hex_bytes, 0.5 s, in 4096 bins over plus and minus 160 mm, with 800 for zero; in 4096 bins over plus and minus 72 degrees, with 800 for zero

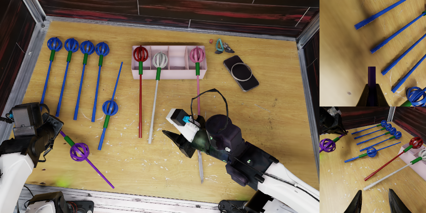R 42 649 222, -75 45 49, 53 -4 85, 40. L -340 766 265, -11 83 55, 56 -40 73, 11. Camera 846, 2 92 40, 100 -2 0

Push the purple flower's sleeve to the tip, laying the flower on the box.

77792D73979A78628792C31ED407104BD5D68B8E71
